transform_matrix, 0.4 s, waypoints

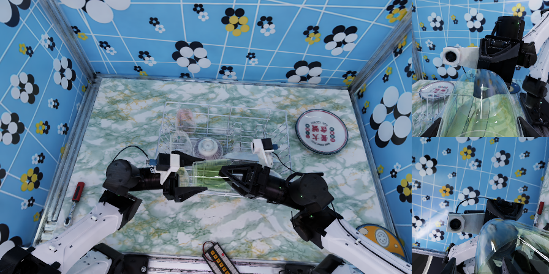R 215 -5 305, 26 96 9, 14 5 -99, 41. L 216 54 277, 10 -99 8, -100 -10 1, 69. Camera 10 39 865, 47 1 -88, 5 -100 1
right matrix: 0.955 0.142 0.261 0.215 -0.271 0.053 0.961 -0.005 0.123 -0.988 0.089 0.305; gripper: 0.041
left matrix: 0.004 -0.995 0.099 0.216 0.083 -0.098 -0.992 0.054 0.997 0.012 0.083 0.277; gripper: 0.069

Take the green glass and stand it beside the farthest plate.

right matrix: 0.954 0.147 0.261 0.215 -0.271 0.058 0.961 -0.005 0.126 -0.987 0.095 0.306; gripper: 0.000
left matrix: 0.005 -0.995 0.099 0.215 0.083 -0.098 -0.992 0.054 0.997 0.013 0.083 0.277; gripper: 0.028
